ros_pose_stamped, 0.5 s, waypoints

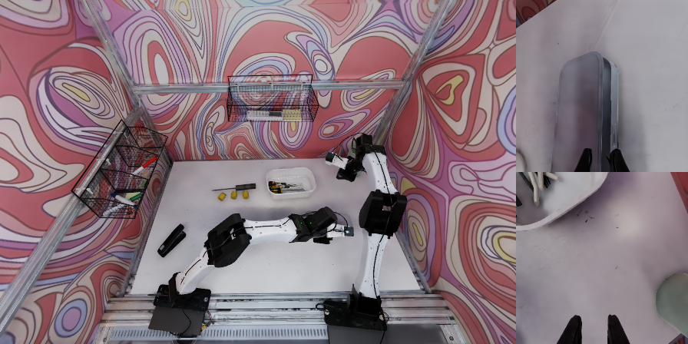R 531 -308 138, 33 25 -91, 88 -42 20, 19. L 281 -245 89, 41 -62 -67, -86 -3 -50, 11. Camera -134 -10 897, 65 8 -75, 9 -100 -3
right_pose: {position: {x: 0.5307, y: -0.3080, z: 0.1379}, orientation: {x: -0.817, y: -0.536, z: -0.212, w: 0.016}}
right_gripper: {position: 0.0188}
left_pose: {position: {x: 0.2810, y: -0.2449, z: 0.0888}, orientation: {x: 0.592, y: -0.696, z: 0.403, w: 0.049}}
left_gripper: {position: 0.0110}

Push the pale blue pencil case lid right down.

right_pose: {position: {x: 0.5307, y: -0.3079, z: 0.1381}, orientation: {x: -0.817, y: -0.536, z: -0.212, w: 0.016}}
right_gripper: {position: 0.0185}
left_pose: {position: {x: 0.3342, y: -0.2418, z: 0.0710}, orientation: {x: 0.601, y: -0.701, z: 0.378, w: 0.072}}
left_gripper: {position: 0.0107}
